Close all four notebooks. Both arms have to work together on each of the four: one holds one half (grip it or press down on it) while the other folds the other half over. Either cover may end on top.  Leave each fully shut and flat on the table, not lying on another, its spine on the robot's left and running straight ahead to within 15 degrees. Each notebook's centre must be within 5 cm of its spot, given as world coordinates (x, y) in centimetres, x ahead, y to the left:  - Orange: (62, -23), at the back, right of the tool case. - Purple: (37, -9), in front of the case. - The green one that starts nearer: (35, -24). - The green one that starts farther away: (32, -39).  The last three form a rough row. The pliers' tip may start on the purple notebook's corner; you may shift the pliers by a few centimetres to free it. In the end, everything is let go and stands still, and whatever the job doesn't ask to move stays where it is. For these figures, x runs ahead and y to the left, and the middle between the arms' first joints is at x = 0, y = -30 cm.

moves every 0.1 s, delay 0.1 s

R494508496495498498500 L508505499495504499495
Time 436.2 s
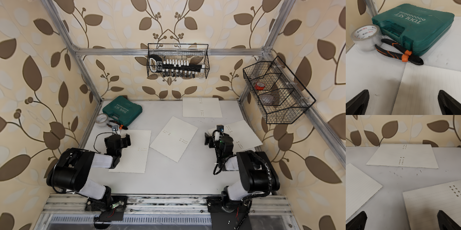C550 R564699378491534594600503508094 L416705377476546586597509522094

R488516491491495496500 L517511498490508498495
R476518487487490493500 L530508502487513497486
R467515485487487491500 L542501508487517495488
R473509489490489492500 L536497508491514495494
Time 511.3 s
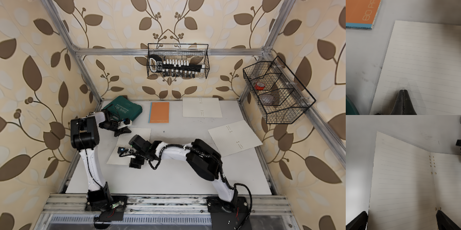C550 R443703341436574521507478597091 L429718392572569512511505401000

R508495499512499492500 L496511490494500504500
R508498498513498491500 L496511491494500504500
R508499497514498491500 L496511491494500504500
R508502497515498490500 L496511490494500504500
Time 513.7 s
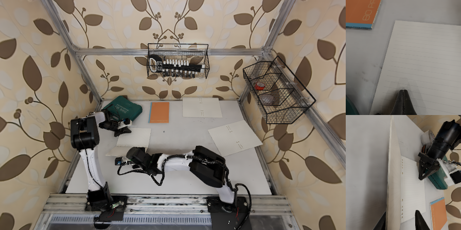C550 R445696344442556559503429571034 L429718392572569512511505401000

L496511490494500504500
R500499502 L496511491494500504500
R500499502 L496511490494500504500
L496511491494500504500
L496511491494500504500
L496511490494500504500
R499498500 L496511490494500504500
R499498500 L496511491494500504500
R499498500 L496511490494500504500
R499498501 L496511491494500504500
R499498501500501501467 L496511491494500504500
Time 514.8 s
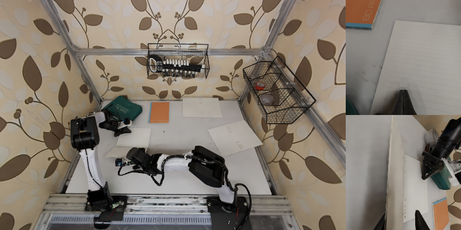C550 R445697343442558558502430571034 L429718392572569512511505401000

R499498501500501501467 L496511491494500504500
R499498501500500501486 L496511490494500504500
L496511490494500504500
L496511490494500504500
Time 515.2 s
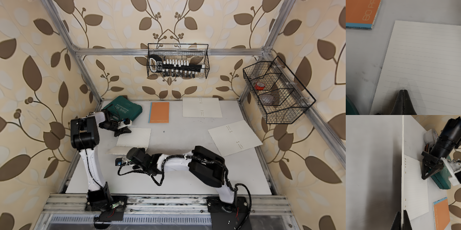C550 R445697343442557558503430572002 L429718392572569512511505401000

L496511490494500504500
R503505497495500497499 L496511490494500504500
R506510494489500494499 L496511491494500504500
R506507497481501494499 L496511490494500504500
R506505499475503494499 L496511491494500504500
R506504500470503495499 L496511491494500504500
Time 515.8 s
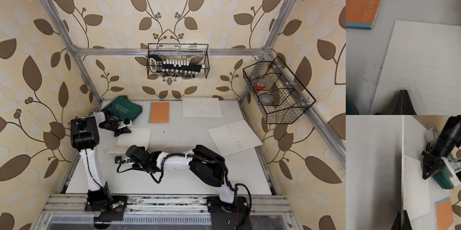C550 R445696344443561554504436577002 L429718391572569511511505401000

R506503501468504495499 L496511491494500504500
R506503502467504496499 L496511492495501504500
R505502503467505497499 L497511492495501504500
R506503504467505498499 L497511493495501505500
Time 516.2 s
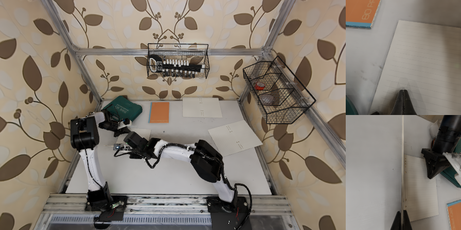C550 R443691350443572540509457590002 L429718391572569511512504401000

R506503504467505499499 L497511493495500505500
R506503506467506499499 L497511493495501505500
R506503506467507500499 L497511494495500505500
R506503509468508501499 L497511494496500505500
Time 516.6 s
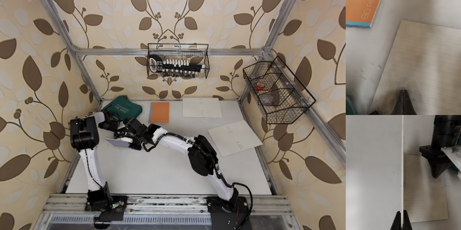C550 R442689356442579522514482597002 L429718391572569511512503401000

R507503511470508502499 L497511494496500505500
R506503512475508502499 L500502492493501504500
R504502512480509502499 L503493489490501503500
R503502510485508501499 L499478490489501503500
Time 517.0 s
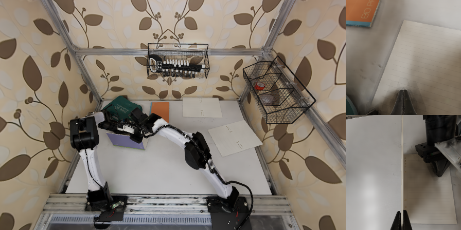C550 R442688362440580507517504598002 L429718391572569510512503401000

R503501509489507501499 L496464490490501502500
R504501506492506500499 L497463491492500500500
R503500507495506501499 L492457498499498498500
R502498509495507502499 L484454504504495498500
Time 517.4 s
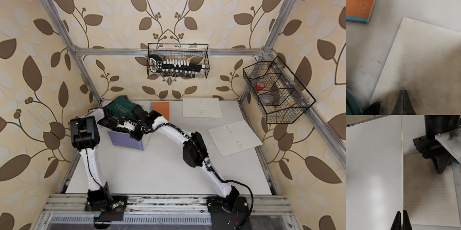C550 R442688364439579503520512597002 L427715390567574504510496401000

R502498510496507502499 L483453508507494498500
R501495513496511504499 L483452508510488498500
R501492515496515506499 L487452505512483497500
R504490514494522507499 L488453500512478497500
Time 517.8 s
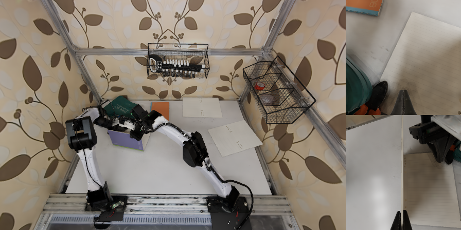C550 R441689365438578502522515596002 L420712390566575510517497402000

R507488512493527507499 L487454501512474496500
R512489511492532507499 L488457498510473495500
R517490515492536506499 L489459491506472494500
R522490522492540506499 L489458488505472493500
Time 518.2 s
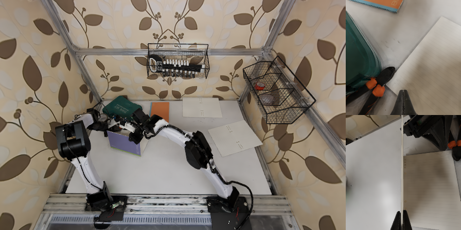C550 R440689358433574500529526592002 L414708388559574531540506409000

R525491529492544505499 L489459486504473493500
R527494535493547504499 L489460484504473492500
R530497542493551503499 L490463481503473492500
R532501548493554503499 L491465479503474492500
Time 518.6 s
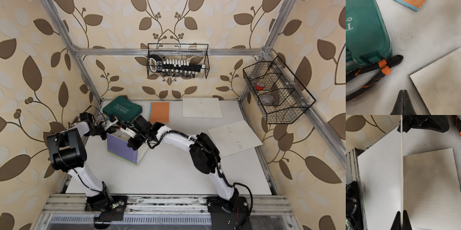C550 R440687348428569500538540583002 L409704384548573548564508424000

R534503554494557502499 L493465478503475492500
R529501552496554505499 L495466480504476492500
R517491527496544509499 L490468487506474494500
R509492513495537510499 L486469490507473496500
